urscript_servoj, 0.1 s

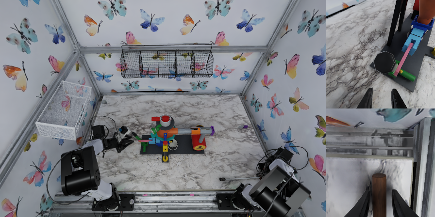R joints -50 70 27 -32 13 36, 109 -491 20, 1 -34 -94, -100 -2 0, 38. L joints 16 88 38 -16 57 62, 304 249 83, 44 -75 -50, -86 -51 1, 29. Camera -114 60 881, 63 0 -77, -1 -100 0
servoj([-0.8811, 1.2159, 0.4799, -0.5508, 0.2203, 0.6342]) # right
rq_move(151) # right
servoj([0.2865, 1.5376, 0.6568, -0.2783, 0.9996, 1.0790]) # left
rq_move(176) # left

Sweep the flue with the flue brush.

servoj([-0.8816, 1.2180, 0.4798, -0.5479, 0.2203, 0.6320]) # right
rq_move(150) # right
rq_move(175) # left
